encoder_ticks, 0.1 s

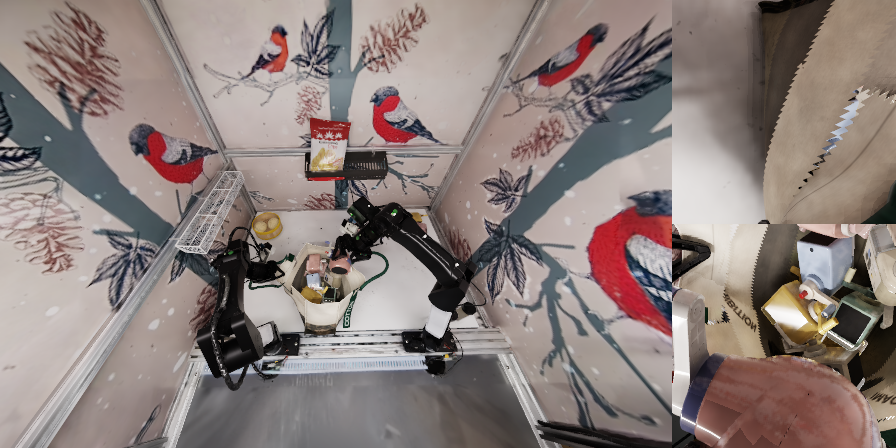R joints 47 105 123 -85 -29 39, 210 32 309, -14 58 -80, 19 -78 -60, 74. L joints 21 70 58 -73 37 18, 221 281 174, 26 -53 -81, -5 -84 54, 10. Camera -120 59 884, 65 -1 -76, -2 -100 0
2584,3246,3447,1079,1714,2488,74,2282,2848,2707,1217,2465,2254,10

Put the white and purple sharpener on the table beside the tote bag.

2509,3156,3388,1112,1711,2417,34,2282,2848,2707,1217,2465,2254,5
